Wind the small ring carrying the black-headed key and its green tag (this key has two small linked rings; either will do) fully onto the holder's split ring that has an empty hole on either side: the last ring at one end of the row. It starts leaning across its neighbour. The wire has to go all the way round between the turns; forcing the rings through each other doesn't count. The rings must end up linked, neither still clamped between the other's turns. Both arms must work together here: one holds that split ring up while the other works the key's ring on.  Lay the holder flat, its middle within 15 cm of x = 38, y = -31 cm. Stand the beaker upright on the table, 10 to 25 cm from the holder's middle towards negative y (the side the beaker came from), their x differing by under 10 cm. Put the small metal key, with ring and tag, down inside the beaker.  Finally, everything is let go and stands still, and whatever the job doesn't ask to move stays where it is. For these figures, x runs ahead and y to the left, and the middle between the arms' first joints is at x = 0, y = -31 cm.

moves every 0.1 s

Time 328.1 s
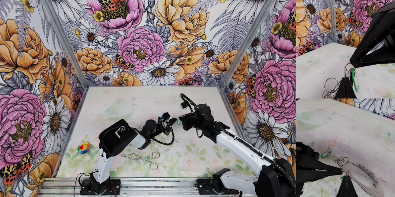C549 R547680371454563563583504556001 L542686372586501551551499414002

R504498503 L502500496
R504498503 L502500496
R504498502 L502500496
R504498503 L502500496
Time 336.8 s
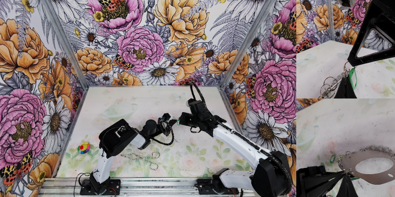C549 R547682370464574557591541503001 L542688371587503549549498413002

R518499511504510494499 L501491501
R518498511504510494499 L501491501
R519495511504510494499 L502488501
R519493512504510494499 L502486501
R520489512504510494499 L503482502
R520485513504510494499 L503478503
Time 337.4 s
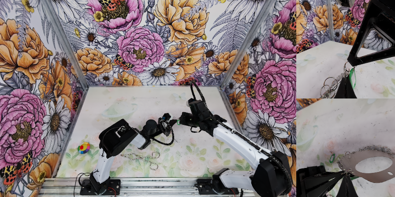C549 R548681370466575556591541502001 L543688370588503548548498412002

R521481514504510494499 L504475504
R520479515505509495499 L503472504
R520478515505509495499 L503471504
R520478514505508495499 L503471504
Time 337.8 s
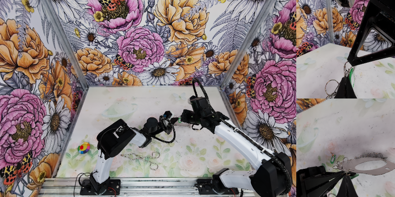C549 R549676371467576556592540500001 L545683371588502548548499412002

R520478514505508495499 L503471504
R520478514505507495499 L503471504
R519478514505507495499 L503471504
R519478514505507496499 L502471504
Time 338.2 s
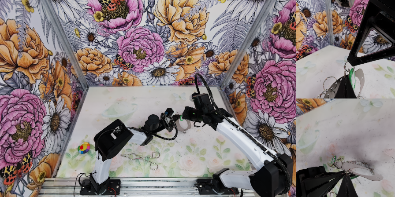C549 R551671372468576557592539499001 L546678372588502548548499412002

R518479514505507496499 L501472503
R517480514505506496499 L501474503
R517482514505506496499 L500476503
R516483514506506496499 L500477503
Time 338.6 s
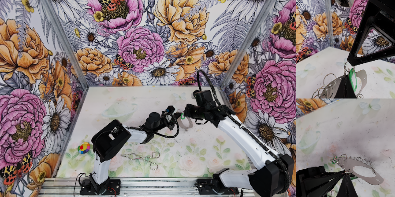C549 R552667372469577556592539498001 L547674373588502547547499412002

R515486513506506497499 L499479503
R514487513506506497499 L498480503500497500500
R514488514506506497499 L497482503501497500500
R513489514507506497499 L497482503501497499500
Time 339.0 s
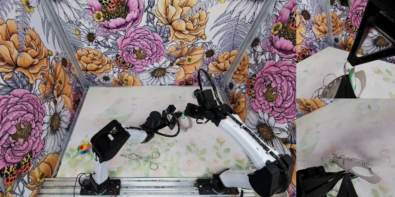C549 R553666372469577556592539498001 L548673373588503547547498412002

R513490513507506497499 L497483503501497499500
R513490514507506497499 L497483503501497499500
R513490514507506497499 L496483503501497499500
R512490513507506497499 L496483503501497499500
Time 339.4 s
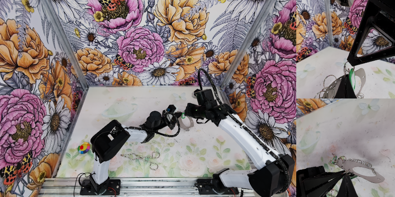C549 R553666372469577556592539498001 L548673373588503547547498412002

R512490513507506497499 L496483503501497499500
R512490513507506497499 L496483503501497499500
R512490513507506497499 L496483503502497499500
R512490514507506497499 L496483503502497498500
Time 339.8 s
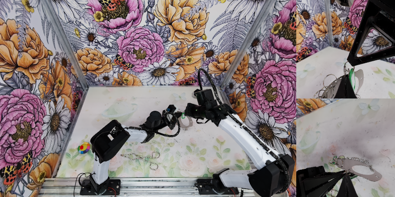C549 R553666372469577556592539498001 L548673373588503547547498412002

R512490513507506497499 L496483503502497498500
R512490514507506497499 L496483503502497498500
R512490514507506497499 L496483503502497498500
R512490513507506497499 L496483503502497498500
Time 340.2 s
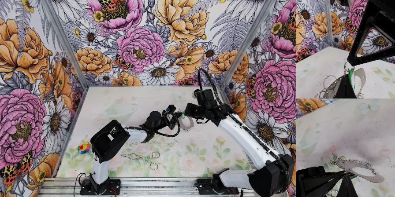C549 R553666372469577556592539498001 L548673373588503547547498412002

R512490513507506497499 L496483503502497498500
R512490514507506497499 L496483503502497498500
R512490514507506497499 L496483503502497498500
R512490513507506497499 L496483503502497498500
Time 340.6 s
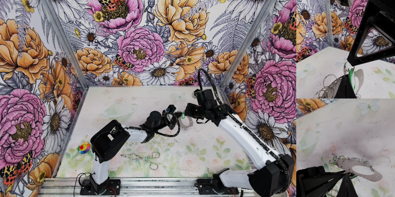C549 R553666372469577556592539498001 L548673373588503547547498412002

R512490513507506497499 L496483503502497499500
R512490513507506497499 L496483503502497499500
R512490513507506497499 L496483503502497498500
R512490514507506497499 L496483503502497498500
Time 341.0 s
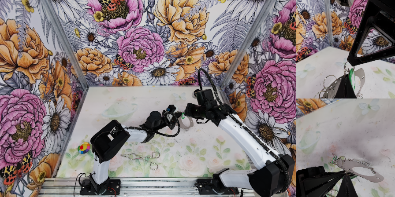C549 R553666372469577556592539498001 L548673373588503547547498412002

R512490513507506497499 L496483503502497499500
R512490513507506497499 L496483503502497498500
R512490513507506497499 L496483503502497498500
R512490513507506497499 L496483503502497498500
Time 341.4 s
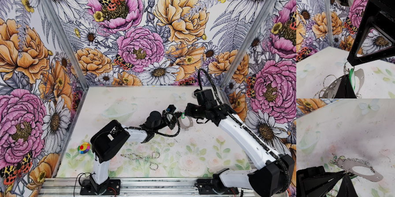C549 R553666372469577556592539498001 L548673373588503547547498412002

R512490513507506497499 L496483503502497499500
R512490514507506497499 L496483503502497498500
R512490514507506497499 L496483503502497498500
R512490513507506497499 L496483503502497498500
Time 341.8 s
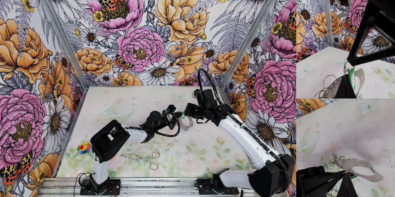C549 R553666372469577556592539498001 L548673373588503547547498412002

R512490513507506497499 L496483503502497499500
R512490513507506497499 L496483503502497498500
R512490513507506497499 L496483503502497498500
R512490513507506497499 L496483503502497498500
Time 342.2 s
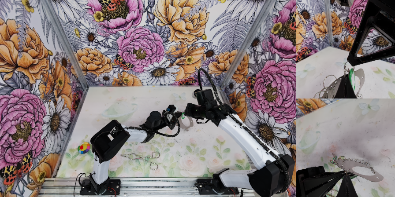C549 R553666372469577556592539498001 L548673373588503547547498412002

R512490513507506497499 L496483503502497498500
R512490513507506497499 L496483503502497499500
R512490513507506497499 L496483503502497498500
R512490513507506497499 L496483503502497498500
R512490513507506497499 L496483503502497498500
R512490513507506497499 L496483503502497498500
R512490513507506497499 L496483503502497498500
R512490513507506497499 L496483503502497499500
R512490513507506497499 L496483503502497499500
R512490513507506497499 L496483503502497498500
R512490513507506497499 L496483503502497498500
R512490513507506497499 L496483503502497498500
R512490513507506497499 L496483503502497498500
R512490513507506497499 L496483503502497498500
R512490513507506497499 L496483503502497498500
R512490513507506497499 L496483503502497498500
R512490513507506497499 L496483503502497498500
R513490513508503498499 L496483503502497499500
R513491513509499499499 L496483503502497499500
R513492513511496501499 L496483503502497498500
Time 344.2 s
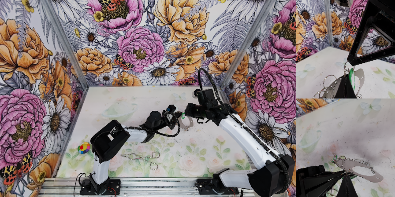C549 R553666372466576555592540501001 L548673373588503547547498412002

R513492513512495502499 L496484503501497499500
R513492513513495502499 L496483503502497498500
R513491514513494502499 L496482503502496498500
R513491514514494502499 L496481503502496498500
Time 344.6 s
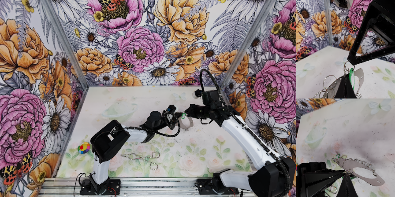C549 R554667372456572553588545512001 L548674372588504547547498412002

R512491514514494502499 L496481504502496498500
R512491514514494502499 L495481504502496498500
R512491515514494502499 L495480504503496497500
R512491515515494502499 L495480504503496497500
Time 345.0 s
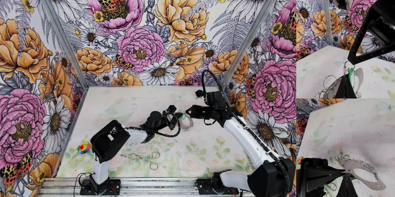C549 R554668372446568550584550523001 L548674372589505546546498411002

R512491515515493502499 L495480505503496497500
R511491515515493501499 L495480505503496497500
R511492516515493501499 L495480505503496497500
R510493516513497500499 L494482505502496498500
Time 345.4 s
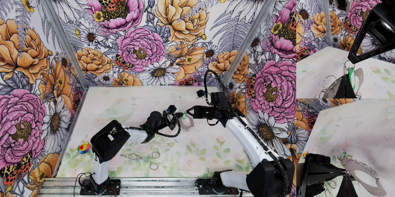C549 R555667372437562547578553535001 L549673372589504546546498411002

R510495516511500499499 L494483506502496498500
R510495516510502498499 L494483506502496498500
R510495516509503497499 L494483506502496498500
R509495516509504497499 L494483505502496498500
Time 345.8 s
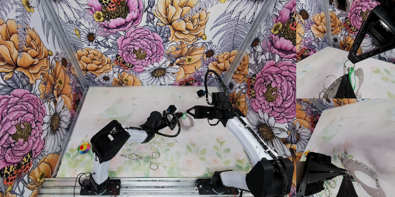C549 R555667372435560547576553538001 L549673372589504546546498411002

R509495516509504497499 L494484506502496498500
R510496516509504497499 L494483505502496498500
R510496516509504497499 L494483506502496498500
R509497516507504500499 L494483506502494497500
R509498516506504503499 L494484506503493496500
R509500515504504506499 L494484506503493495500
